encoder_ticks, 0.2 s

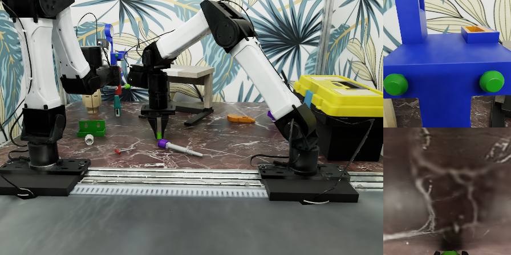R joints 57 131 102 -60 2 52, 243 65 22, 1 1 -100, 8 -100 -1, 16. L joints -11 93 25 68 -8 1, 420 247 187, 100 -6 -1, -6 -100 0, 26. Camera -658 -73 354, 95 4 -32, 4 -100 0
2695,3540,3214,1360,2066,2639,16,1926,3103,2332,2823,1956,2055,26

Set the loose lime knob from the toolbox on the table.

2692,3540,3198,1375,2061,2636,0,1926,3103,2332,2823,1956,2055,0
